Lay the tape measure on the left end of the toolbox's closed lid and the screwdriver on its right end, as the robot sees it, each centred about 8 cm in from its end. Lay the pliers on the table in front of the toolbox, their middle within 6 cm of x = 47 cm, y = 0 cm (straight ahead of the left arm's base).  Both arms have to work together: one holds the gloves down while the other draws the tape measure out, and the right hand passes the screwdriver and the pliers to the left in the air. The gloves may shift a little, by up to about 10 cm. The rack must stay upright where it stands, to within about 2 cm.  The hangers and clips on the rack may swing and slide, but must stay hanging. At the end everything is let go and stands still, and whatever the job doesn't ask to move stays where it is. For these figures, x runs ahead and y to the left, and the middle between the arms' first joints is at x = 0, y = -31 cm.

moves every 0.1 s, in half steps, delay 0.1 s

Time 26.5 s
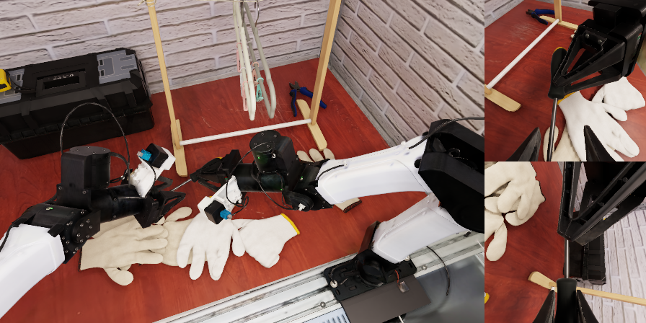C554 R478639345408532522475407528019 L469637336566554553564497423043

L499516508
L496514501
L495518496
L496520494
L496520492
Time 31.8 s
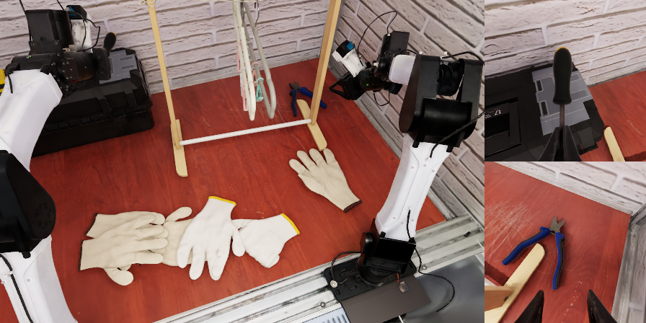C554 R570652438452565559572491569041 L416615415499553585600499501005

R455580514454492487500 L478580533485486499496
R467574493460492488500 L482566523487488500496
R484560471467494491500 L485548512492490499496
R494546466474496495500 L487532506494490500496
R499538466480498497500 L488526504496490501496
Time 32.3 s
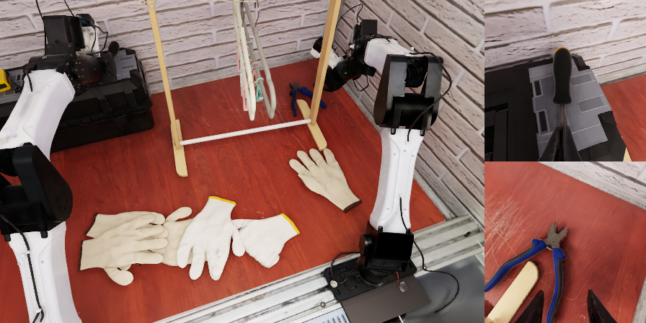C554 R563659447456577546569496573041 L415624421497557582600499504005

R497532472483498501500 L488526504496490501496
R496530475485498499500 L488528504496492501496
R495530477485498501500 L488528504496492501496
R496526480487498500500 L491526503496492501496
R494522485491498501500 L493518502497494501496
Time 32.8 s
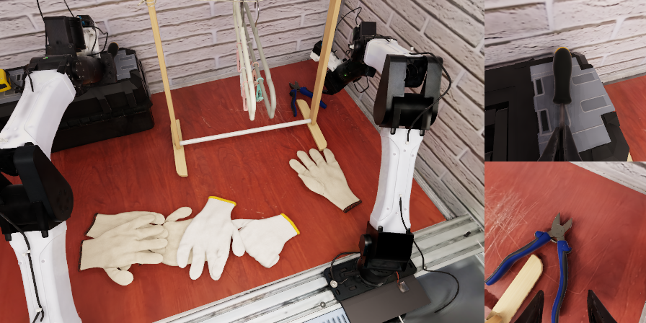C554 R563662445456579542569499573041 L414626422496558581600499506005

R496510492 L496508501
R497502497 L500508500
L502508501
L504508501
L504508501
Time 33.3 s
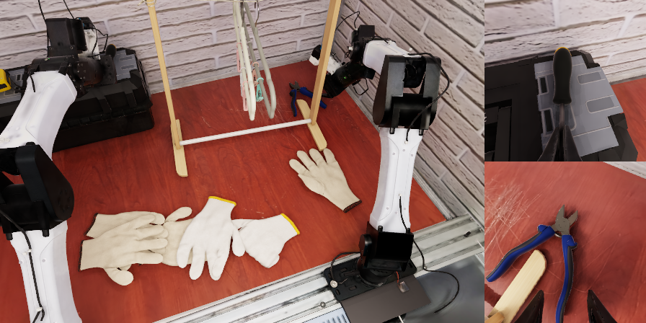C554 R563664443456581539568501573041 L413626422493558581600499509005

L504506501
L502506501
L501506498
L501506498
L501506498
L501506496
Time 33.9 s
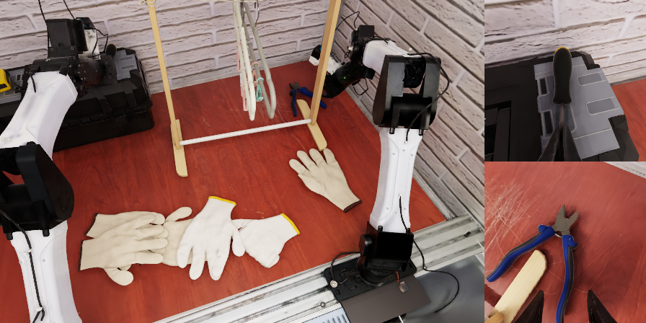C554 R563664443456581539568502573041 L413627422493558581600499509005

L501504496
L501504496
R499496502 L501504496
R499496502 L501504496
R493508508500498500483 L499504496496500499524
R488520517500496500483 L499504496496500499524
R478538528500494500491 L501504498498500499518
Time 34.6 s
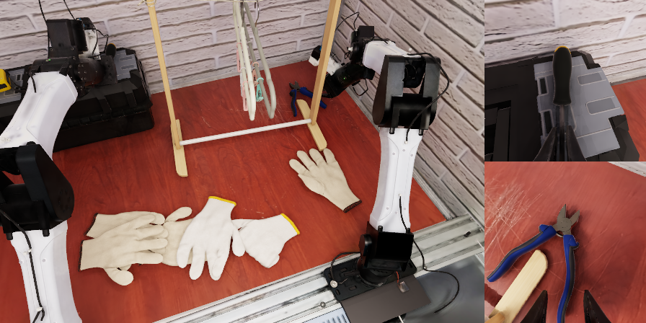C554 R562664443456581539568502573030 L413627422493559581600499509018

R473550537500492500500 L502498501
R473548535 L502480494
R477542530 L501466485
R485528525 L503446459
R490520522 L508426433500500500500
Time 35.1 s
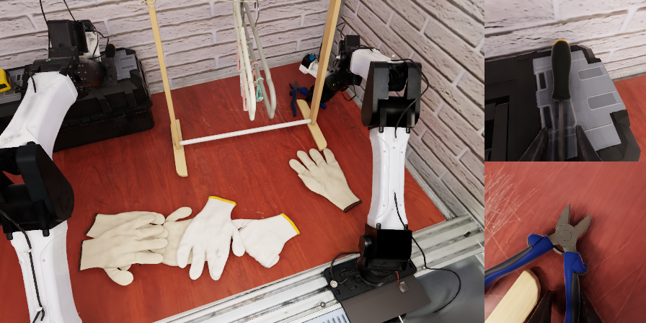C554 R557674447454581535565504576025 L413628421493560580600499509028

R493518515 L514420401502500501507
R497518509 L518424384504500501507
R499518504499502497475 L520440372508500501509
R499518502496502499475 L523446377515502501505
R501516498496502499487 L524450377523502501508
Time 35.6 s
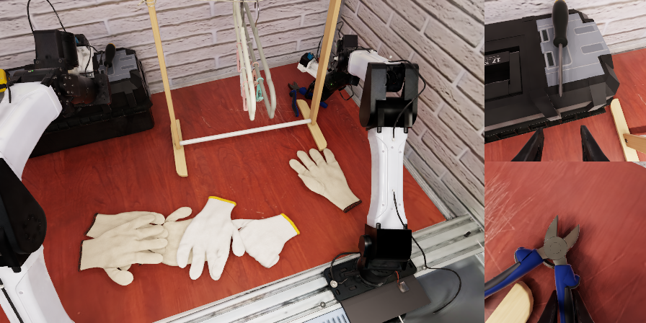C554 R556675450453580539564501577014 L415627398494568573600499509038

R501514498496502499487 L526450378527502503505
R501512498496502499487 L529446377533502503505
R501510498 L528440379539502503500
R501494498 L526444386541502503500
R501480498 L522448396541502503500
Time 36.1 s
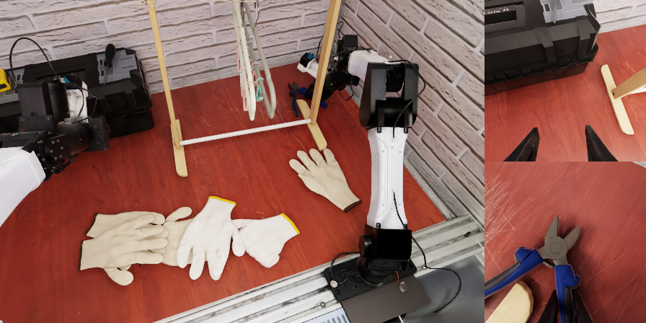C554 R556675450453580538564501577013 L420628368495564577600500507046

R501458498 L517454425535500501500
R500436500 L513462448531500502500
R508414509 L507464479523500499500
R518394523 L504468495519500500500
R521402526508502501490 L503466505515500499500
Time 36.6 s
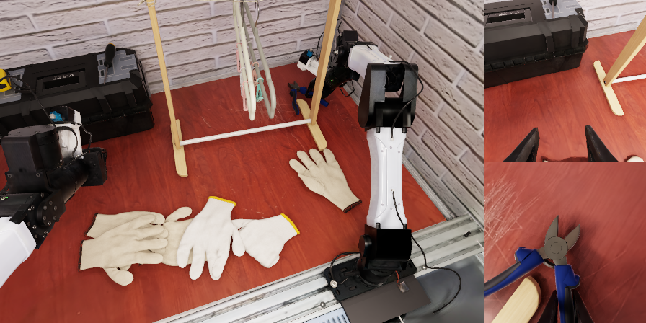C554 R556673449454582534564504576013 L423627353495554584600500506046

R520422515506502502490 L503468505515500501500
R515452501 L501470503513500500500
R515468499 L501472503511500499500
R516470501 L502476501511500499500
R516462510508500501490 L502482501506500500500
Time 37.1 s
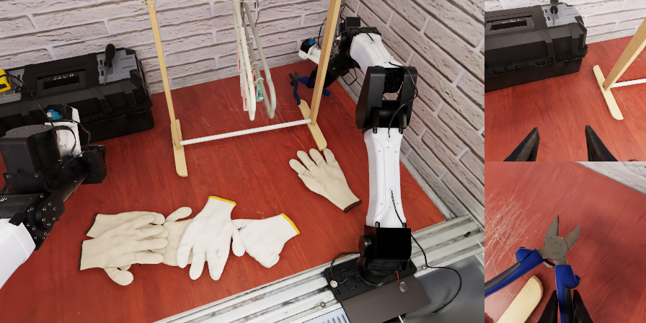C554 R556665451454583533564505576013 L423624354495550586600500506046

R516454514512500502490 L502490501
R516452516515502501490
R514458515512502502490
R507462511510500501490
R499464508510498501490
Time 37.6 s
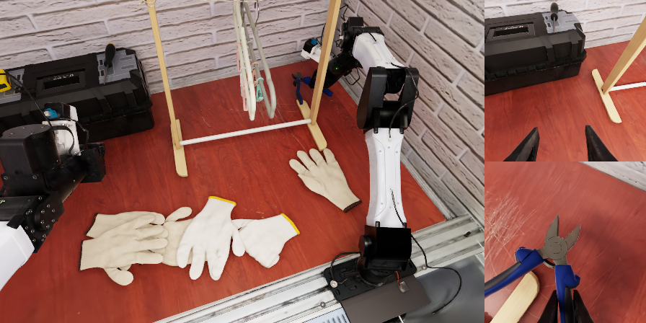C554 R559664451455583534565505576013 L424623354495548587600500506046

R494466506508498501490
R492470504508498503490
R492470504506498502490
R492474504506498502490
R495484503
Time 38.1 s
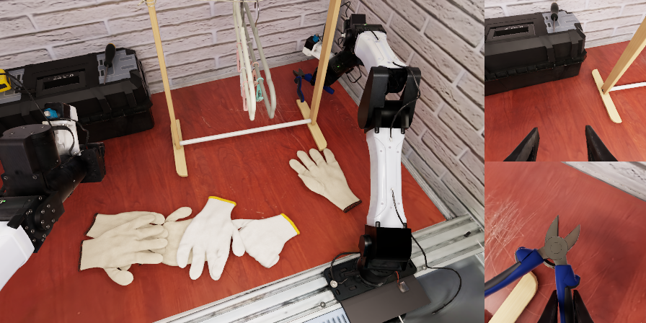C554 R559661452455581536565503576013 L423623354495548587600500506046

R498494499
hold
hold
hold
hold
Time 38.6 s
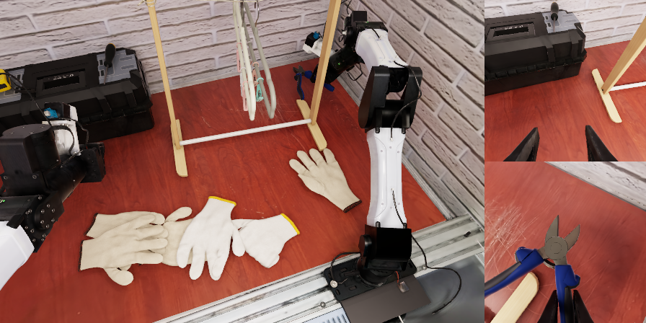C554 R559659452454581537565502576013 L423623354495548587600500506046

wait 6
R513500504504504495490
R529496508510508489490
R563486507521514475490
R597472507529520463490
R626452490536524455490
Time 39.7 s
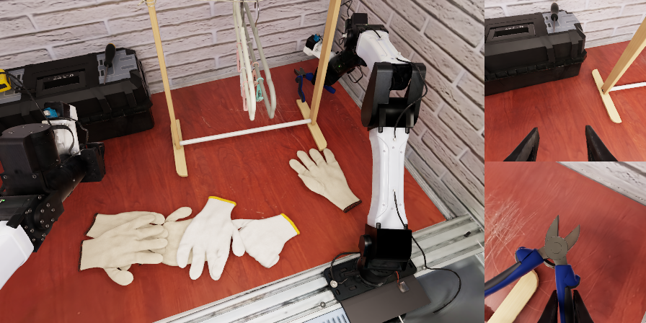C554 R559660451456581538565500576013 L423623354495548587600500506046

R643440476539526452490
R630446438531520458490
R610454417521514463490
R577472395508504475490
R553486381498498482490
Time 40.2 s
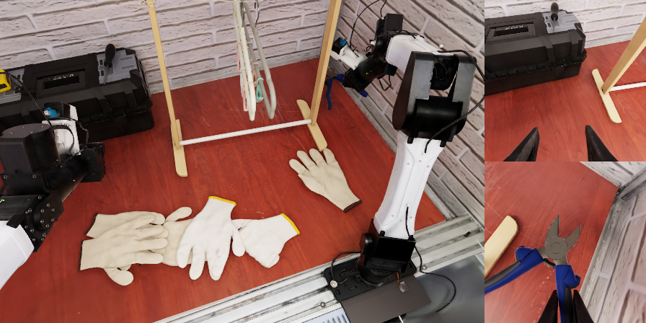C554 R581650435479582553570475566013 L423623354495549587600500506046

R525498369491494489490
R504504358485490493490
R478506351483486494490
R462508350481482494490
R449512350480478489490
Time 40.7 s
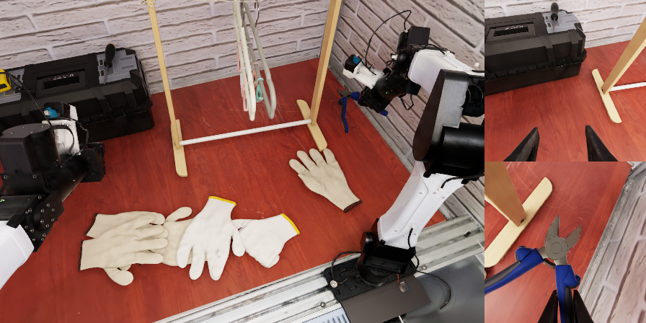C554 R584645411482584551566473570013 L423623354495549587600500506046

R443516350482476485490
R437524350481474481490
R437532348481472475490
R435540356482472473490
R430544363482470473490
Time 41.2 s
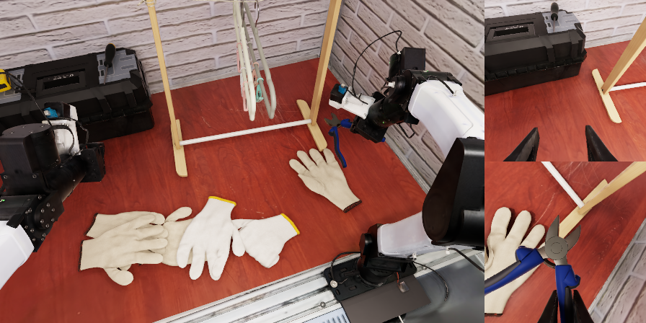C554 R569641380479587545549470582013 L423623354495549587600500506046

R422546375482470477490
R417544383484472480490
R411540394486476485490
R411536402487480487490
R402530427488494492490
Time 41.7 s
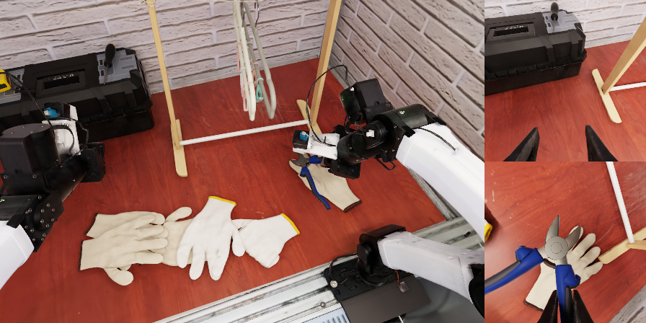C554 R546643355472589536517468593013 L423623354495549587600500506046

R396528450489506496490
R386530483489524501490
R373522512496536507490
R358508532501546515490
R345502541503550522490
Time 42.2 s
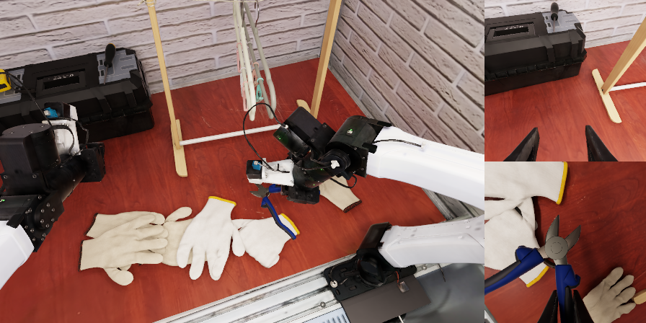C554 R521647341469592523509478597013 L423623354495549587600500506046

R340500543502554526490 L511506491501498498500
R337502544501554528490 L525512483501496498500
R339502553501558530490 L548528459501492496500
R339502560501560534490 L559542438504486495500
R349504567501560534490 L570554418506480494500
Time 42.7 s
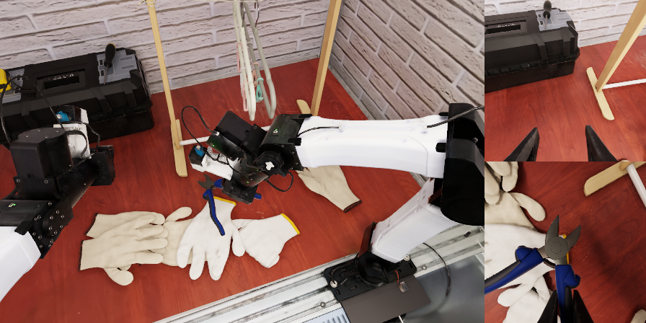C554 R494647343463590525531487594013 L428624353496549587600499505046

R359506568499558534490 L569556414509476492500
R388508562501548528490 L564556412511476491500
R413510553503540522490 L557558412515474488500
R447512537506530513490 L545558424517474487500
R469512530508522507490 L538556437519476487500
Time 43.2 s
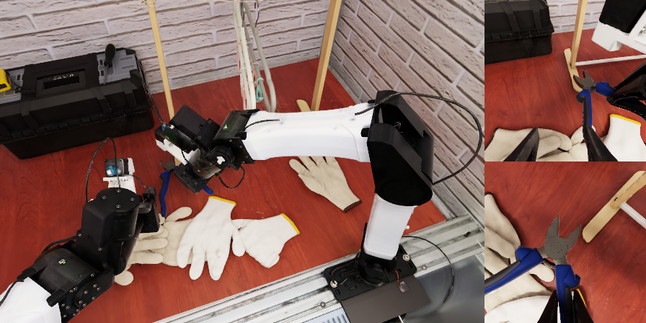C554 R469646352455584530556501583013 L452637333499547588600496504046

R481514525509516503490 L507544485516476489500
R485514527510514501490 L485534525513478492500
R485514527513512500490 L471522549511480493500
R485514527513510500490 L474516552510488495500
R488512523511510499490 L482514542508496496500
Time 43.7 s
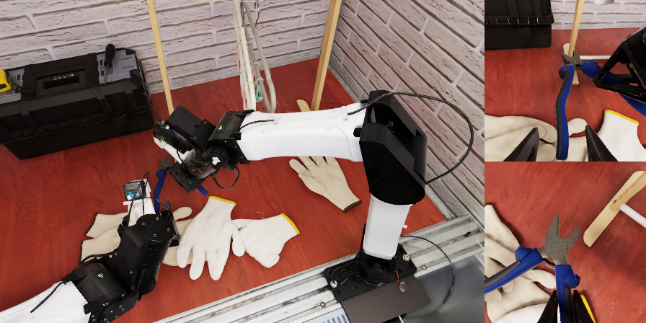C554 R467647352455583532560502580013 L456645333492542590599491513046

R494504519508508501490 L489514534
R496496513508504503490 L494512517
R497492508 L496512507
R499496502 L496510499
L491512497
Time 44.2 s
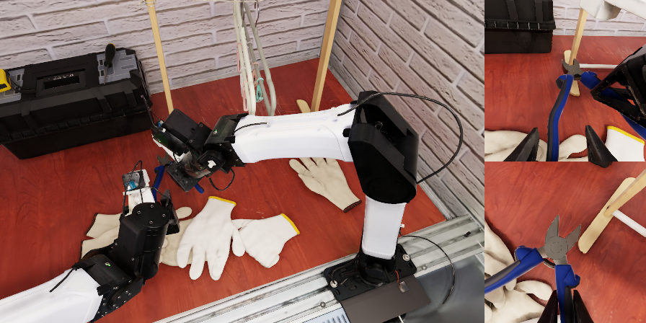C554 R465648355455581537563499577013 L456645339493539592598488513046

R503502497 L489516494
R505502497 L489518494
R505502497 L489516494
R503502497 L493512496
R503502497 L496504499
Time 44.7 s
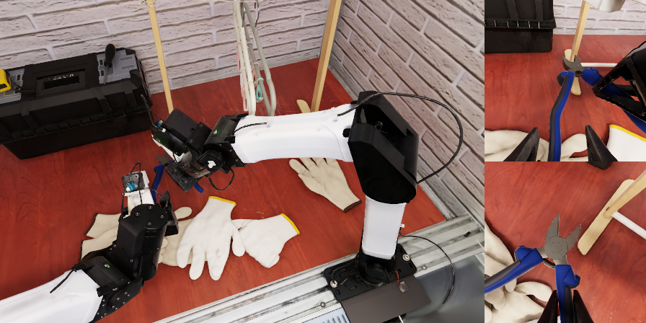C554 R465648355455581538563499577013 L455647338492539592599489513046

R503502497
R503502497
R503502497
R503502497
R503502497 L500500500500500500460
R503502497 L500500500500500500460
R503500497 L500500500500500500474
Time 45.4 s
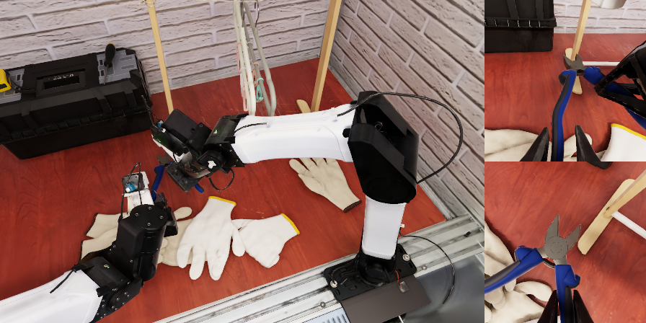C554 R465648355455581538563499578013 L454647338492540591599490513019

L500498500502500501489
L500498500502500501489
L500498500502500501489
R501498498498500499523
R501498498498500499523
R503498499498500499518 L502496501
R504506499 L504484506506498496490
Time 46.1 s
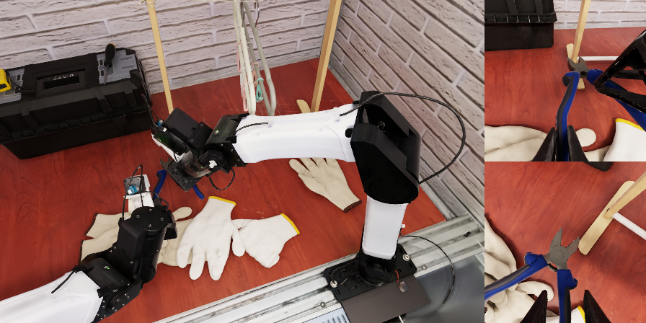C554 R465647355454580538563500578035 L454650337492542590599493512012

R504514499498502493500 L505474510510498491490
R506514500498502493500 L505474510510496491490
R508496501499502496500 L505474510510496491490
R513476500501502498500 L505474510510498491490
R539452492502502501507 L503476509509496492490
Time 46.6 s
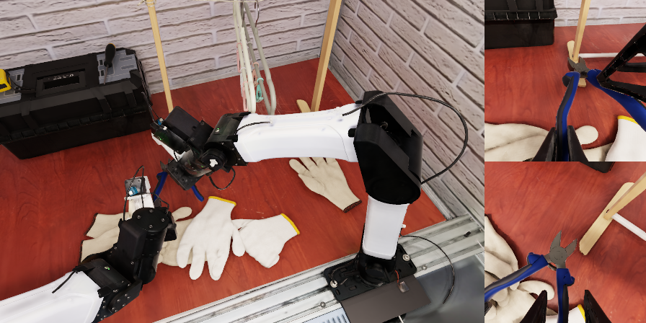C554 R465646355454580537563500578035 L454651337492543590599493512012

R565430482504502506507 L503478509508498494490
R575434477504502506509 L502482507506498496490
R575460477502502501505 L499488504
R551500486 L483496507500498500490
R534528493498502489500 L466504512497496503490
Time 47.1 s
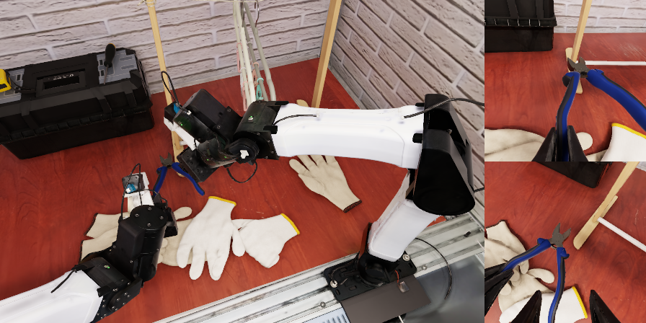C554 R474631352448575540563502578046 L454648338492539592599490513012

R522532497498502489500 L428512524492494504490
R515526499499502491500 L403518531490496505490
R513520500498502493500 L384520533488498504490
R513520500500502494500 L380522531488504504490
R513518500500502494500 L383520528486512504490
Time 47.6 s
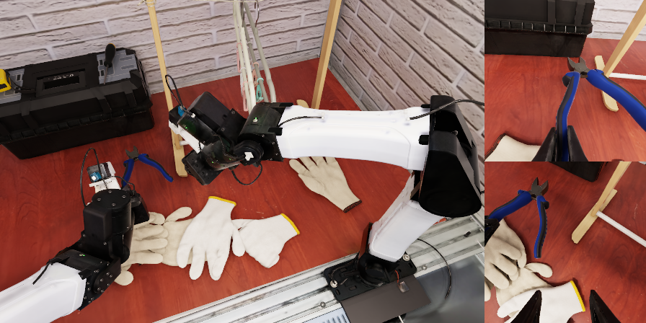C554 R476633351450577539563502578046 L433648344479542588596490528012

R508512501 L388518532487518502490
R504504501 L394518534489524501490
L397518537492526499490
L408540536496532505490
L414560541498536512490
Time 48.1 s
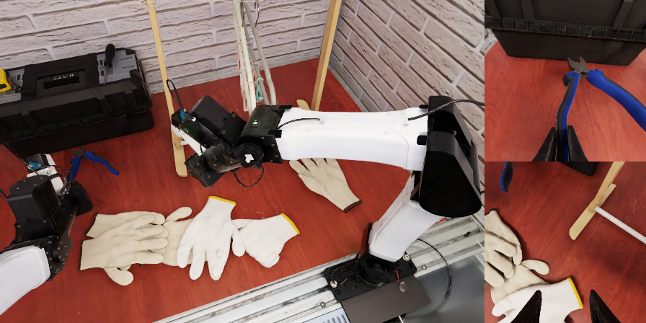C554 R477635351452578539563500577046 L403650348472547584593492536012

L444582536502536513490
L466588531506536515490
L498570525511532512490
L516552522514528509490
L523528518515524507490
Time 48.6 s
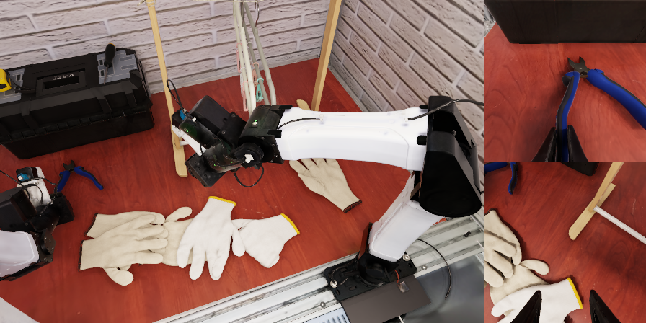C554 R477635351452578540563500577046 L385669351475552582595498530012

L525526508511520504490
L525522500504518501490
L527520496501516498490
L528520493499514497523
L528522491497514495523
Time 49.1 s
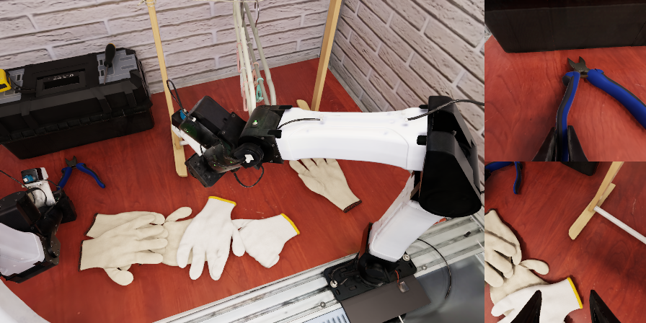C554 R477635351452578540563500577046 L384670355476544587597501526014

L529528489496514494518
L532548479487514489500
L531556477483512488500
L525554475482508490500
L517528474484504492500
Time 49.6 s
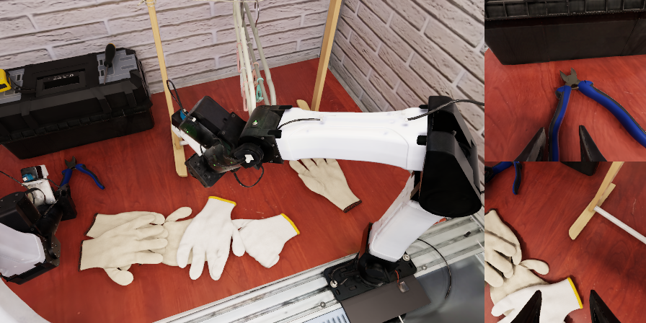C554 R477635351452578540563500577046 L386668356480539590598500521033

L510498476489502496500
L510458465491500495509
L510422457494500498509
L510396451498500499521
L512396445496500499517
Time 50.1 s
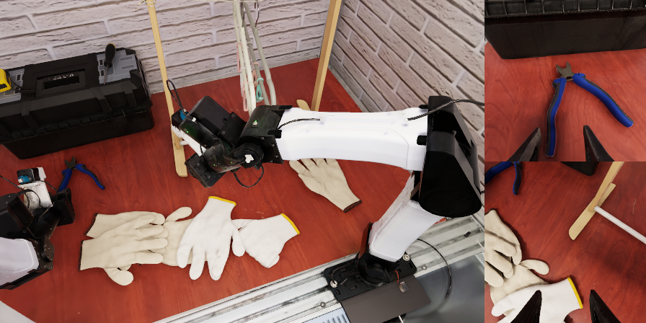C554 R477635351452578540563500577046 L388665351483543588598499520042

L515438448489500494516
L515472455484500490507
L512504470482500490500
L506508483487500494500
L502498494494500498500
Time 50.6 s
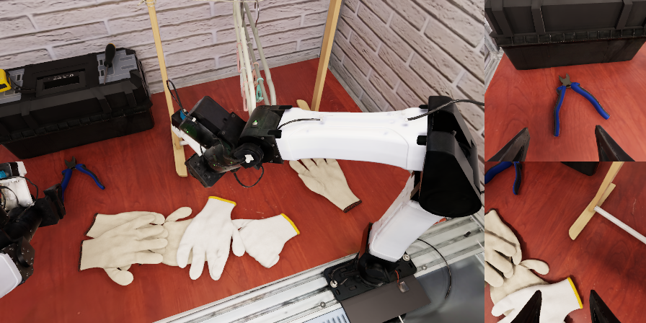C554 R477635351452578540563500577046 L390649343483544588598499520065

L498488499
L495482503
L495480503
L494478504
L494480504
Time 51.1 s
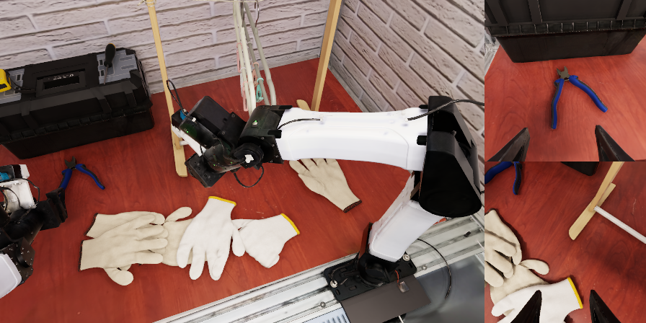C554 R477635351452578540563500577046 L391650342484546587598498519065

L494488504
L496496501
hold
hold
hold
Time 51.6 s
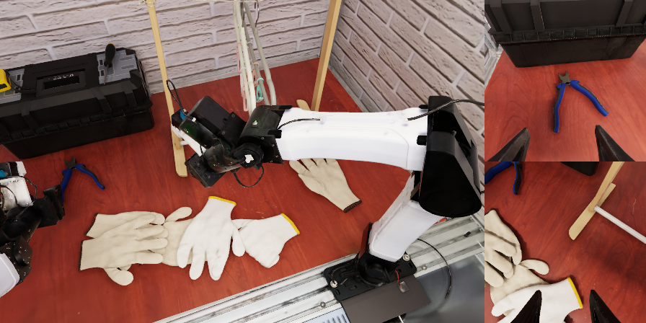C554 R477635351452578540563500577046 L390648343483545588598499520065

hold
hold
hold
hold
hold
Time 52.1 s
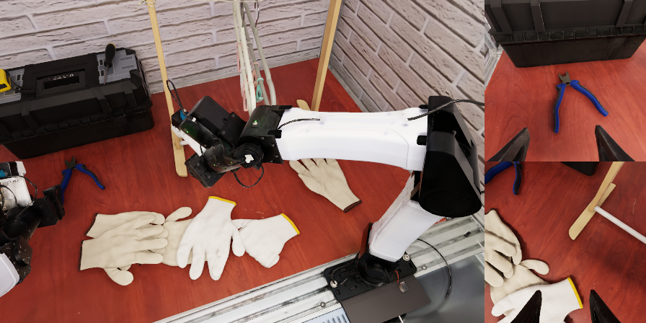C554 R477635351452578540563500577046 L390648343483545588598499520065

hold
hold
hold
hold
hold
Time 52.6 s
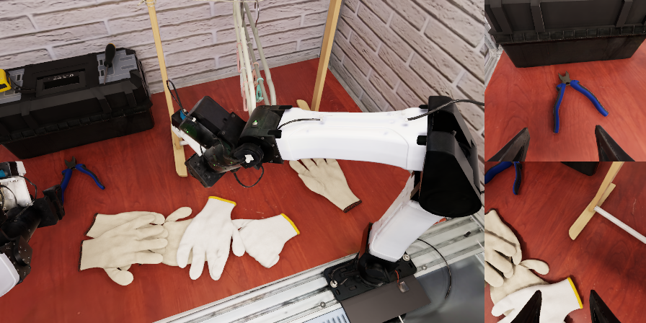C554 R477635351452578540563500577046 L390648343483545588598499520065

done
